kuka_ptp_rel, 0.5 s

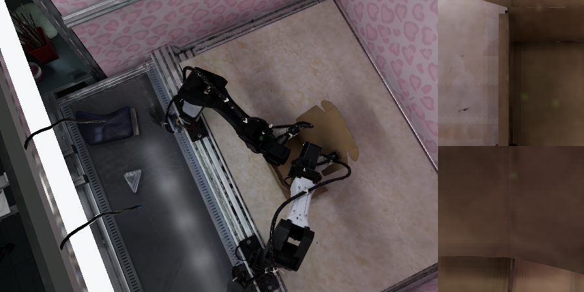R joints 43 100 65 -34 16 39, 309 -78 55, 42 3 -91, 2 -100 -2, 0. L joints -57 96 53 -29 -29 -52, 254 65 42, 55 4 -83, 2 -100 -3, 5. Camera -79 -133 1386, 9 20 -98, 91 -42 0

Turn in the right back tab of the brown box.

R: PTP_REL {A1 0.87, A2 -2.07, A3 0.35, A4 -2.62, A5 0.30, A6 0.87}
R: GRIP(15.6)
L: GRIP(0.0)
